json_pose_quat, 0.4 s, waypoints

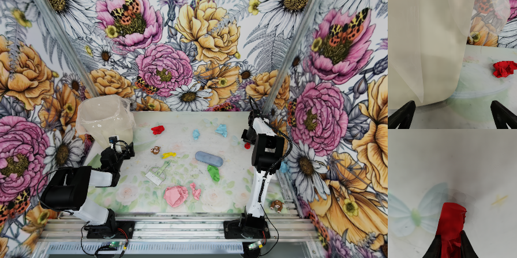R 453 -401 38, 12 -7 -99, -44 -90 1, 21. L 398 327 103, 96 8 -26, 9 -100 4, 94. Camera -130 -72 878, 64 0 -77, 0 -100 0
{"right": {"position": [0.453, -0.401, 0.038], "rotation": [0.020, 0.972, -0.224, 0.065], "gripper": 0.021}, "left": {"position": [0.398, 0.327, 0.103], "rotation": [0.012, -0.794, -0.047, -0.606], "gripper": 0.094}}

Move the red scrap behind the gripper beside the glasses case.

{"right": {"position": [0.447, -0.234, 0.097], "rotation": [0.002, 0.997, -0.037, 0.074], "gripper": 0.000}, "left": {"rotation": [0.012, -0.794, -0.047, -0.607]}}
